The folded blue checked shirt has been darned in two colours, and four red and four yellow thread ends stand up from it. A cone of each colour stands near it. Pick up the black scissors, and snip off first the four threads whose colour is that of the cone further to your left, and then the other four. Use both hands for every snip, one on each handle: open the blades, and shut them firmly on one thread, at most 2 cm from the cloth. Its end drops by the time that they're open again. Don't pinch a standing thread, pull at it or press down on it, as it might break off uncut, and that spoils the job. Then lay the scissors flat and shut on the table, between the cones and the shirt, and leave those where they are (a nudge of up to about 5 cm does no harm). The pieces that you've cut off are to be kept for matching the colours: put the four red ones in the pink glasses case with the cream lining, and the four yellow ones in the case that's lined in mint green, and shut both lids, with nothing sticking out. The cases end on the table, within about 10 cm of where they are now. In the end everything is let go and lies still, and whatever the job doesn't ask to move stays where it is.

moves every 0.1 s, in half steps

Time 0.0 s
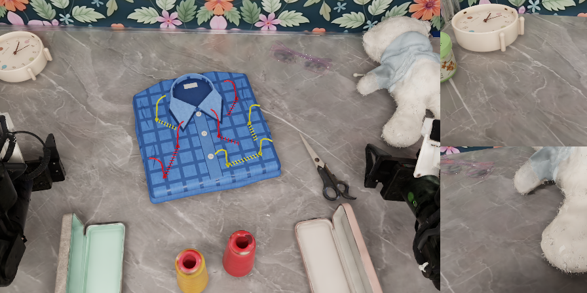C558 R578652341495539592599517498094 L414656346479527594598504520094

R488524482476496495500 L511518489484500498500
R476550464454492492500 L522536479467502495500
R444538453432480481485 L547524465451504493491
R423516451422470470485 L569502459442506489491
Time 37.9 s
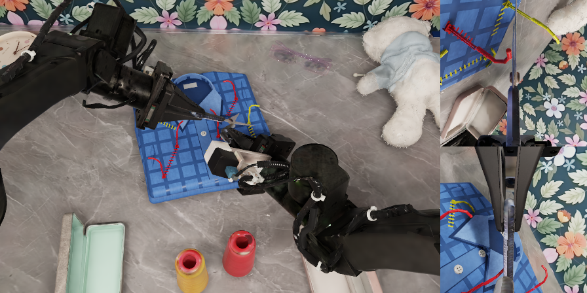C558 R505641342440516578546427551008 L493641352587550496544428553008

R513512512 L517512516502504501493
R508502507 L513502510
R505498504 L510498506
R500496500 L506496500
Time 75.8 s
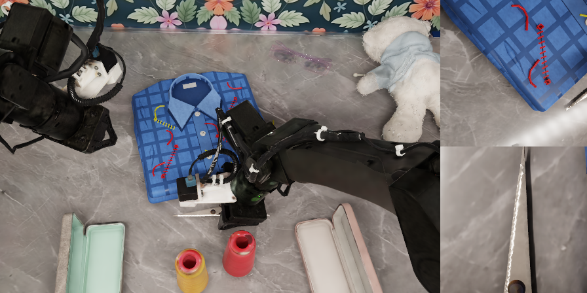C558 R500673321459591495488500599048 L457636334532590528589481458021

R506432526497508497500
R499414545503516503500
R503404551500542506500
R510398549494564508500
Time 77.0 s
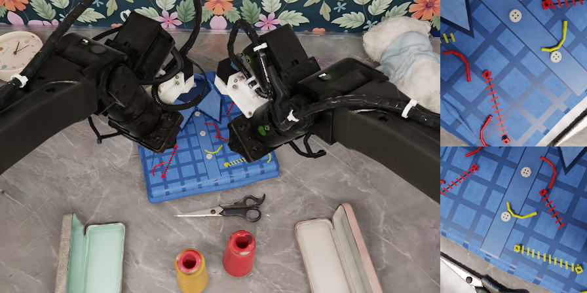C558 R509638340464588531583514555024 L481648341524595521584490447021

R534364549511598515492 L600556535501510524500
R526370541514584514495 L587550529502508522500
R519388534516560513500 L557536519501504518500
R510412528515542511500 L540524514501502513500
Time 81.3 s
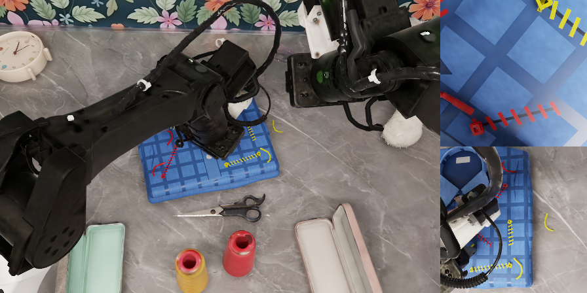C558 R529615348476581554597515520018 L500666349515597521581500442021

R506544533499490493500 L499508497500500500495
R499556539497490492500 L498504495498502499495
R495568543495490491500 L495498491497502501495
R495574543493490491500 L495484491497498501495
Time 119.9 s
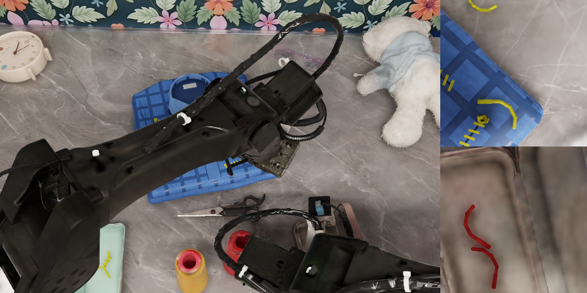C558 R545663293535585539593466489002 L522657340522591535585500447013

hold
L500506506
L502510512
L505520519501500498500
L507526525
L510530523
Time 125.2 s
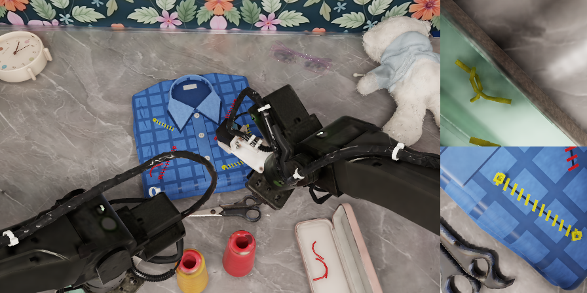C558 R515657332474592530554488584019 L455666286477597509574524437002

R338480531486386535500 L502484501
R343484509482390534500 L502482501
R354486498482402529500 L502482501
R366488495482416527500 L500482500
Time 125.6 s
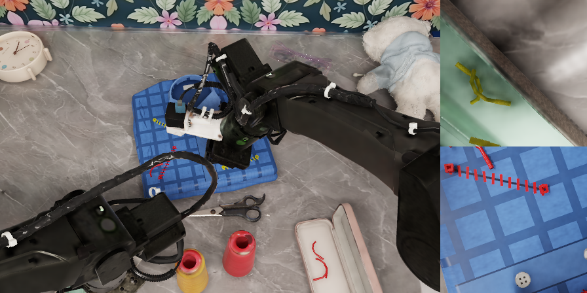C558 R493657343455589509511495599019 L456666286478597511574524437002

R389486491488436523500 L500484500
R411484491492454520500 L498488499
R446484480491472516500 L498492499
R467486476490482513500 L500494500
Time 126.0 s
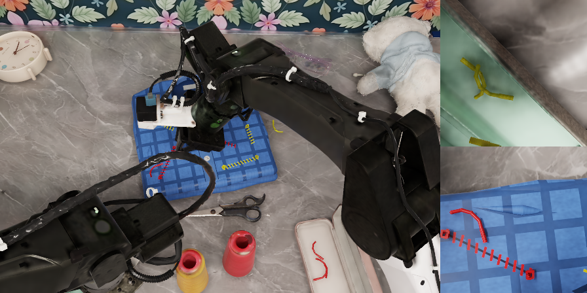C558 R482656346450586501492494600019 L455664286478597512573524437002

R477490471488488513500 L502496501
R476490473488490513500 L504496502
R475490477490490513500
R476490479491492511500
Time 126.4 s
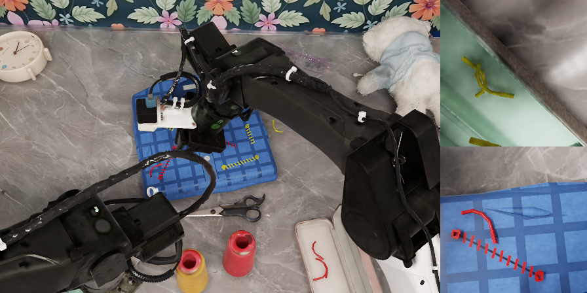C558 R481656345449586498490496599019 L455664286478597512573524436002

R477492482494492510500
R482494486494494508500
R489498489496496505500
R495500496
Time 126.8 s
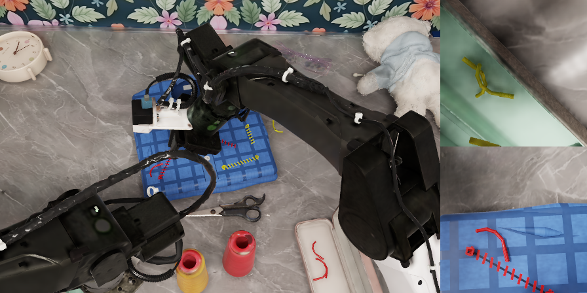C558 R479655343446584494487499599019 L455664286478597512573524436002

hold
hold
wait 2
R492504503
R483508504502502501500
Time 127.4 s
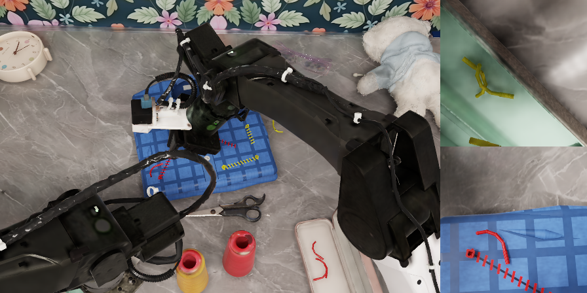C558 R478655343445583494486499599019 L455664286478597512573524436002

R469522502
R460536499504502502500
R461546499 L503506503
R470550500504502502500 L504510506503500499500
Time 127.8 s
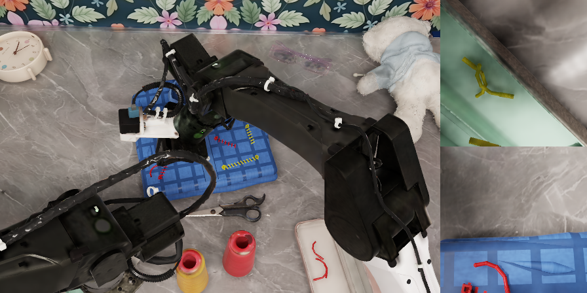C558 R472659341444583493484498599019 L456664286478597512573524436002

R490546503501504498500 L504520510
R505544504498504495500 L505532513503500497500
R509532504498504495500 L498542510
R509522504500504496500 L490550503498502504500
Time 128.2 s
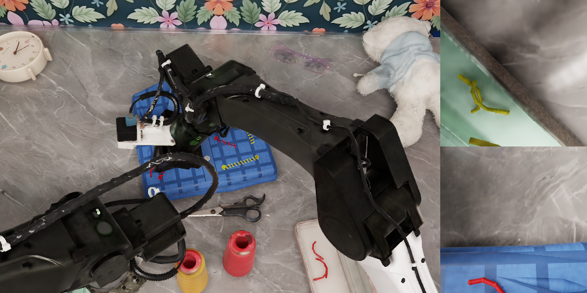C558 R471663341445583492484499599019 L457666287481597514573524436002

R508516506 L487544499496500505500
R508514506 L487536499496500505500
R509514504500504496500 L487526499
R509514504500504496500 L488520497
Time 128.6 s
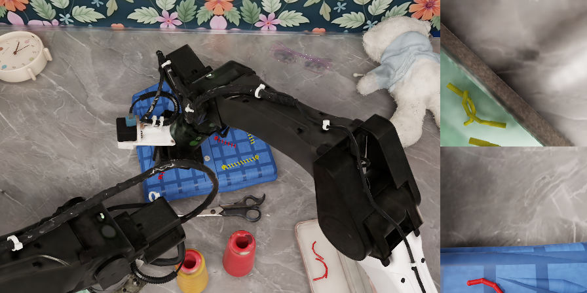C558 R471664341445583492484499599019 L456669288480597514573524436002

R509514504500504496495 L488518497496498505514
R507512503500504496495 L488516497496498505512
R507512503502504496495 L488516497496498505507
R507512503502504496495 L488516497
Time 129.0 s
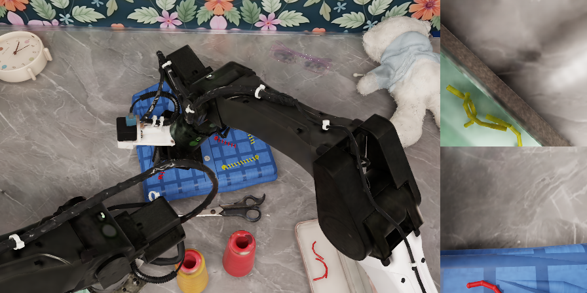C558 R471664341444582492485500599014 L456670288480597513573524436014

R509512504502502494495 L491514496
R509512504502502494495 L494510498
R509512504502502494495 L498504499
R509512504503502493495
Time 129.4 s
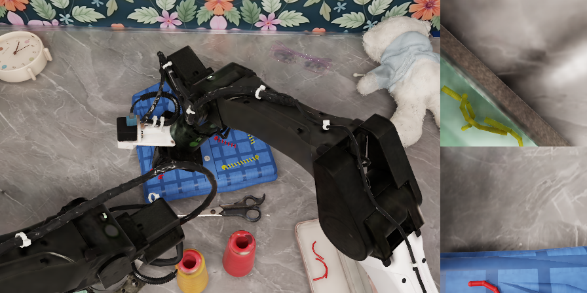C558 R471664340443582491485500599002 L455671287478597512573524436014

R511512505503502493500
R511512505503502493500
R510512506503502493500
R512506503501502492508 L497490492499500502500
R513502499499502491500 L495482487496498505500
R513488501501504492500 L491452479497492507500
R511472505503506493500 L488424476498484506500
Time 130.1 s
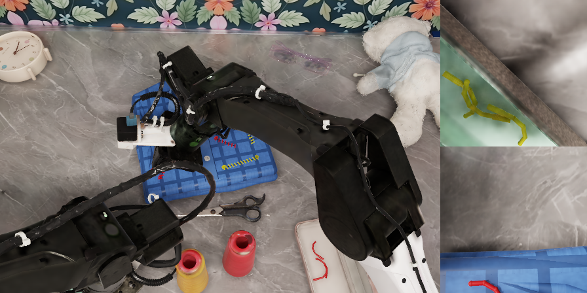C558 R471664340443582491485500599002 L454669286475596510573525436014

R532458511505526489500 L496386483509472495500
R555442518506544485500 L499362487516460487500
R599436511506570479500 L480364496524454478500
R630428510509588478500 L460376503527450472500
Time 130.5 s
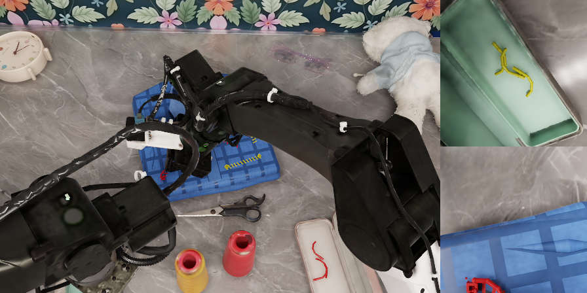C558 R479663338451587500504502600002 L455651287484597517585523452014

R656426495510602476500 L411414500527450472500
R671428488511610472500 L378442502526450474500
R657436469514610477500 L360470503527456472500
R639444456517608481500 L361492506527464470500
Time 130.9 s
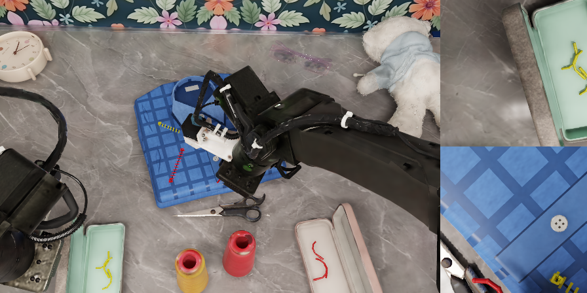C558 R508658331475595521553495585002 L435641289491595529598513487014

R635454434515608480500 L380506507526464474500
R633462418513608479500 L404512513527462476500
R629472402513610479500 L445516512520476482500
R626482392513612479500 L474520511514488486500
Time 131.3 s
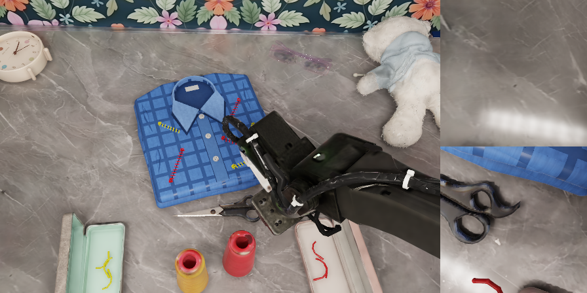C558 R527657316502595530585483549002 L415645287489594533598505519014

R609496381511610479500 L498508514513502490500
R595508375510610480500 L509496519514506493500
R577512385510592480500 L511488520513508495500
R566512397510578480500 L509488519512506496500
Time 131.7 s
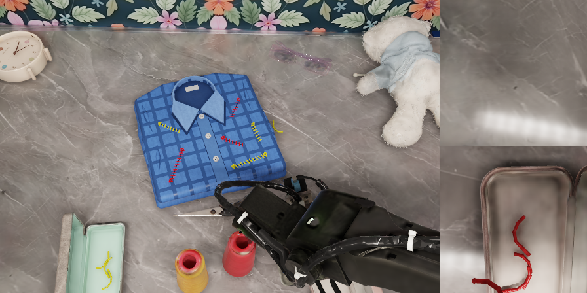C558 R539661296526593524595471508002 L415647287491594534598503518014

R549502429511552485500 L508488516512506496500
R534496453509534489500 L509488515512504496500
R524490478507520492500 L508490512510504497500
R518486492506512496500 L505494509505502498500
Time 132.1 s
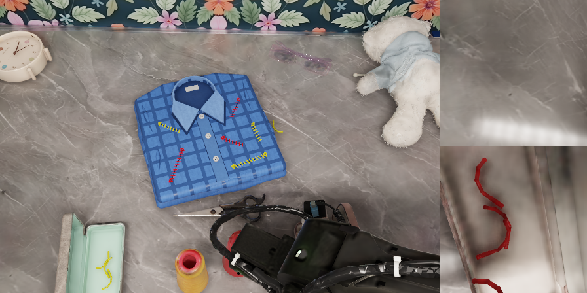C558 R543663288534592521594467492002 L416646288492592538599502517014

R516486498504506495500 L504498506
R513484499504502495500
R513484501504502495500
R513484501
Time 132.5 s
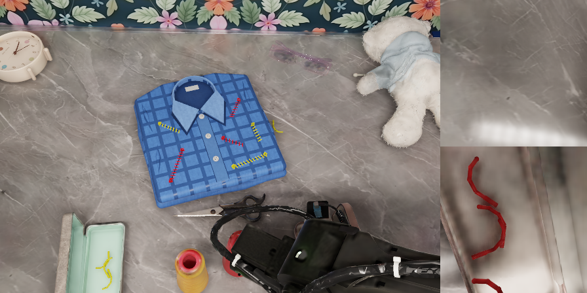C558 R544663288536591521593466489002 L416645289493592539599501517014

R511486500
R506486502
R501490503
R497492501
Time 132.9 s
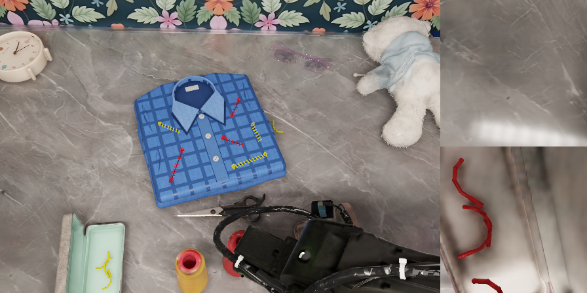C558 R545662288537590522593464489002 L416646289493592539599501517014

R495496502
R493498501
R492498503
R495498502
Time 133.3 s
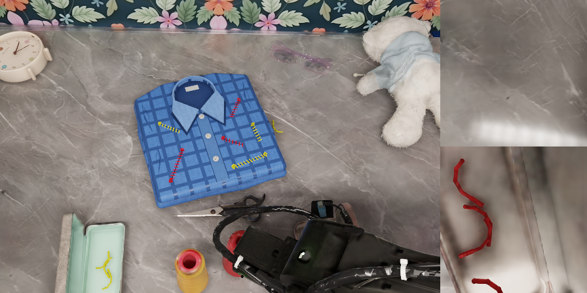C558 R545661288537590522593464489002 L416646289493592539599501517014

R495500502
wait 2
R498506506
R497510507501500503500
R497520512502498505500
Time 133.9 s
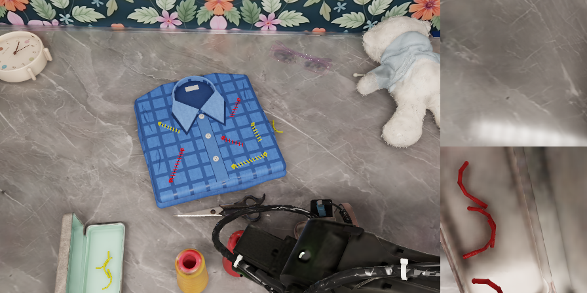C558 R544661288536590523593466489002 L416646289493592539599501517014

R500532515
R510540513
R518542509498500499500
R517536505497500497500
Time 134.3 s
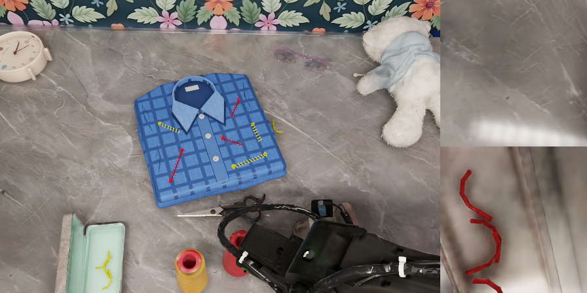C558 R545665290534591523594468488002 L416646289493592539599501517014

R518530503496500494500
R515524500496498494500
R513520499496498494500
R512518498496498494514
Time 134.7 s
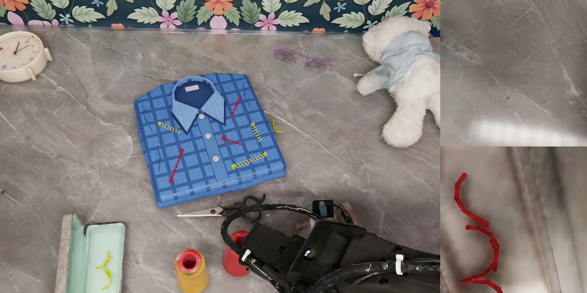C558 R546667290534591523594468488004 L416646289493592539599501517014

R512516498496498494513
R512516498496500494508
R512516496496500494500
R510512497
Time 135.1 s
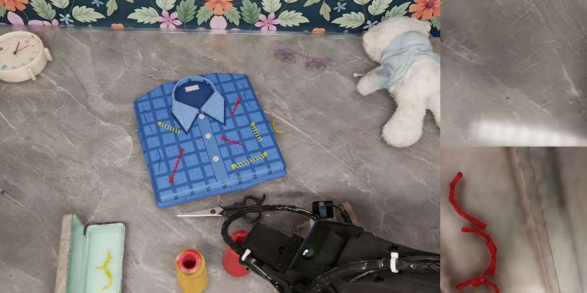C558 R547668290536591522593466488014 L416646289493592539599501517014

R507508499
R505494493499498497500
R503482486498498495500
R492462499494488498500
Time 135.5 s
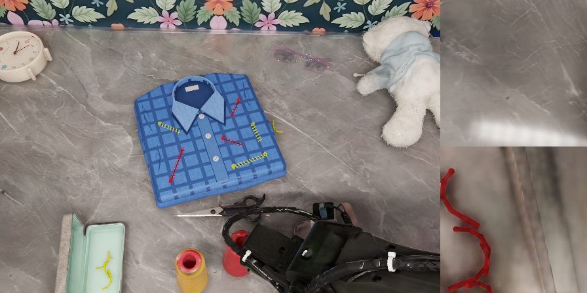C558 R547668290537590522593465489014 L416646289493592539599501517014

R479444513493478501500
R466424551489450506500
R465414574484426508500
R462420614481408514500
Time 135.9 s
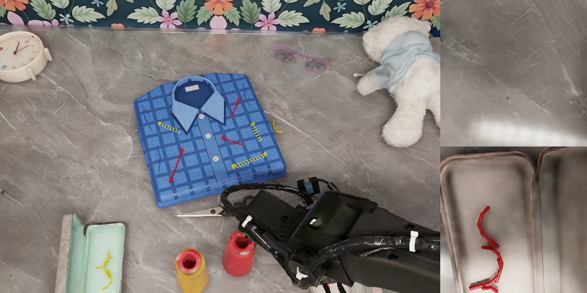C558 R544659299531592525594466510014 L416646289493592539599501517014

R452430638483396521500
R449452652483394525500
R444470657482392527500
R444492658484392528506
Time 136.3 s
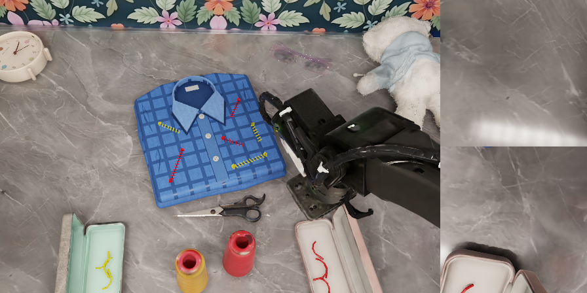C558 R542652324512596524584477549016 L416646289493592539599501517014

R440500661487394531506
R443518656489398532505
R446532648487402531500
R454546628488416530500
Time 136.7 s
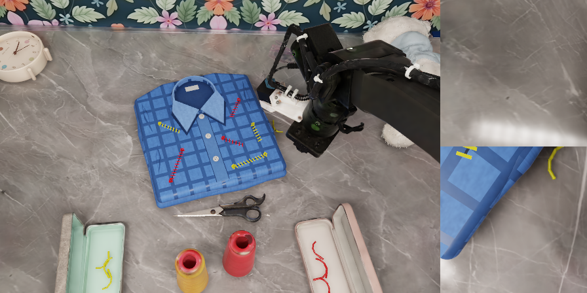C558 R538658352494598518558489581022 L416646289493592539599501517014

R462550610487430527500
R466536577491450522500
R467520560494466519500
R470500526498478516500
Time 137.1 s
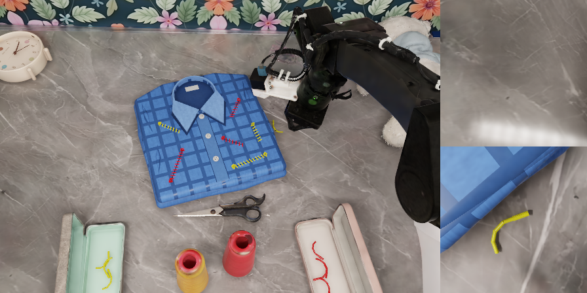C558 R537666368486598512539494592022 L416646289493592539599501517014

R471490508498486516500
R475490492497492514500
R476490495497496514500
R478488495497496514500
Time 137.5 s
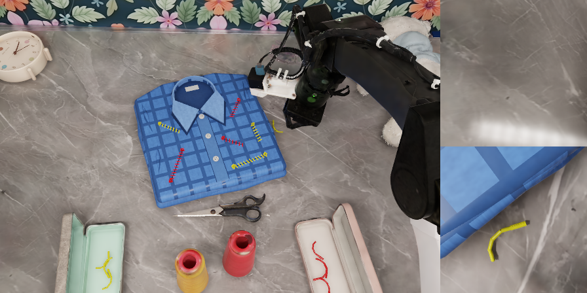C558 R536666368484598511536495593022 L416646289493592539599501517014

R478490495497496514500
R481490499497498512500
R487492501499500508500
R491498501
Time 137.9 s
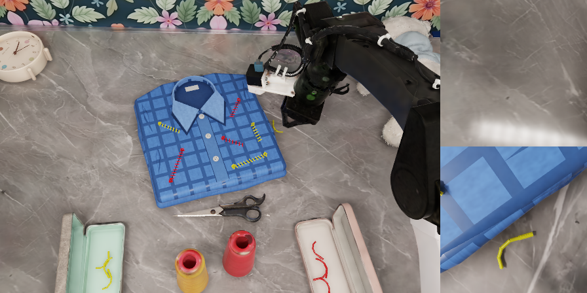C558 R534664368479597510535497594022 L416646289493592539599501517014

R496502498
R500504500
R500504500
R502504501
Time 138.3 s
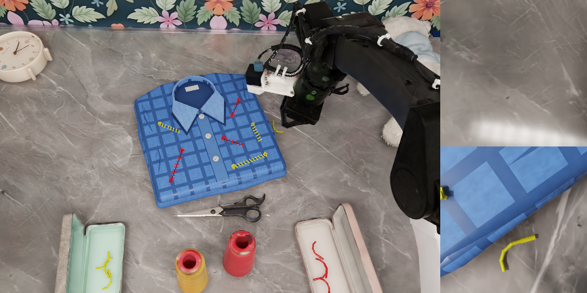C558 R533665368479597510534498594022 L416646289493592539599501517014

hold
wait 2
R494506504503500499500
R488512508
R483528510506500500500
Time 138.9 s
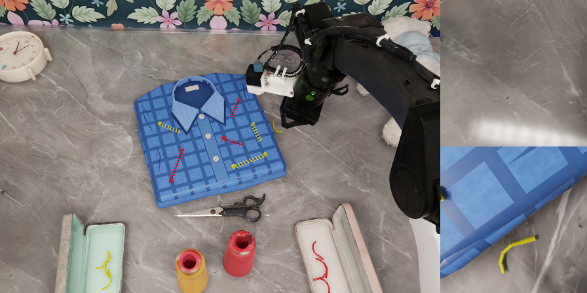C558 R533665368478597510535498594022 L416646289493592539599501517014

R484540513506500500500
R483548504
R486554497501498498500
R492548493
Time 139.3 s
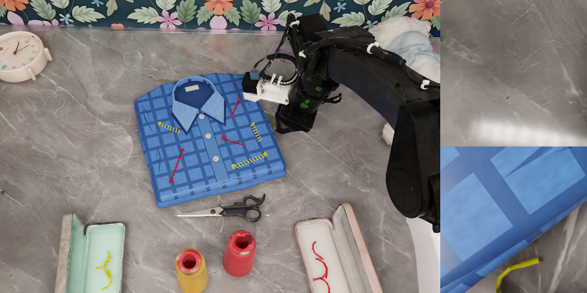C558 R532672368478597510535498594022 L416646289493592539599501517014

R496538494499498497500
R500522496
R498514499
R499512497
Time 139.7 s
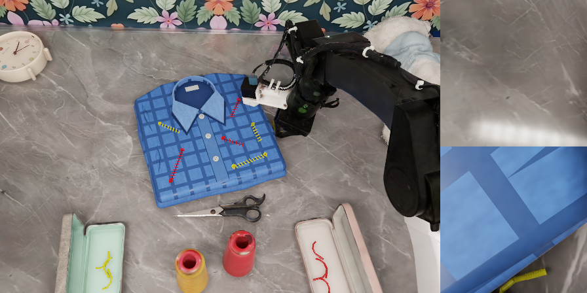C558 R532674368478597510535499594022 L416646289493592539599501517014

R499512497
R499512497
R499512497
R500512496499500497495
R500512496499500497495
R500512496499500497495
R500512496499500497495
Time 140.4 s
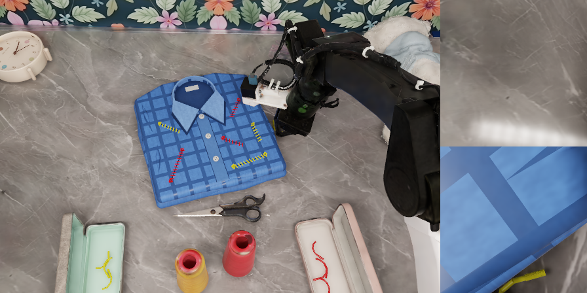C558 R532674368478597510535498594015 L416646289493592539599501517014

R500512496499500497495
R500512494499500497495
R502510496499500497495
R502510496499500497495
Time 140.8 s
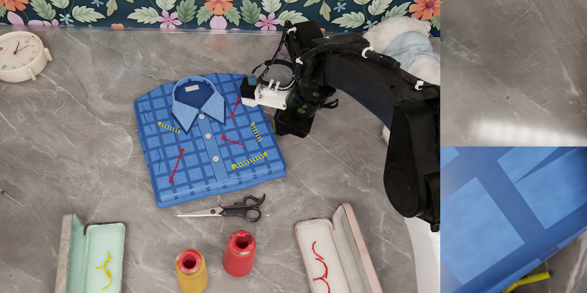C558 R531674367478597510535499594006 L416646289493592539599501517014

R503512497500500496495
R504512500
R504512500
R504510500
R504510500
R503506497
R505502493497500497500 L498500499
R505488489495500496500
R505474487493500495500
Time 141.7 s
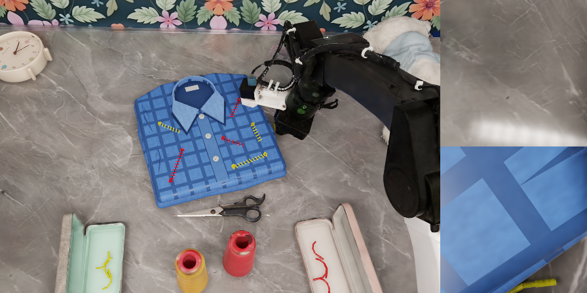C558 R531674367478597509535499594001 L416646289493592539599501517014

R505456487493500495500
R503438486493500495500
R483422489496506500500
R465416486493512501500
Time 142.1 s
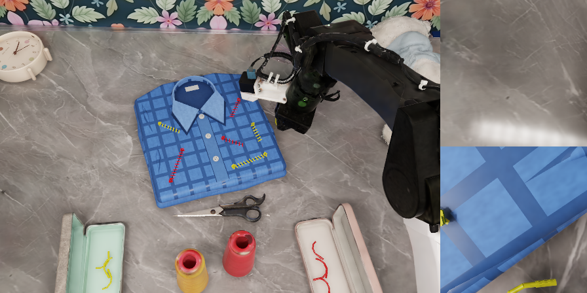C558 R530667366480598507536500593001 L416646289493592539599501517014

R426410485497516507500
R398408486500520511500
R377428463497524514500
R368444442496526516500
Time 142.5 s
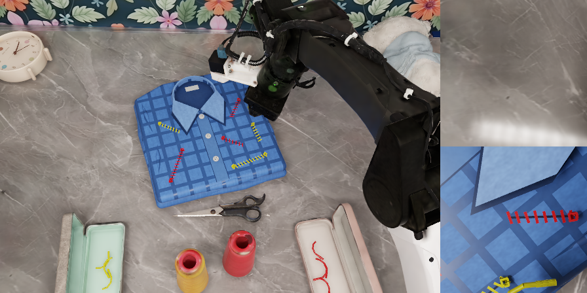C558 R513656364476596511542500591001 L416646289493592539599501516014

R371462413493526517500
R374458401498526521500
R379440394504526523500
R376422397510528528500
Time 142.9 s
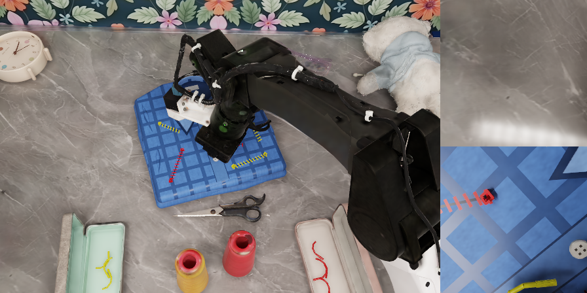C558 R494660343475597504548509587001 L416646289493592539599501516014

R374422401510528528500
R378434398506530526500
R379442399505530524500
R385448397504530523500
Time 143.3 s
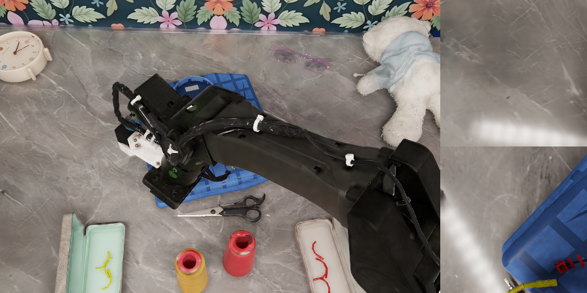C558 R477658325470595505554512583001 L416646289493592539599501516014

R384444398505528526500
R381440401506528528500
R393448402506526533500
R406460403507526535500
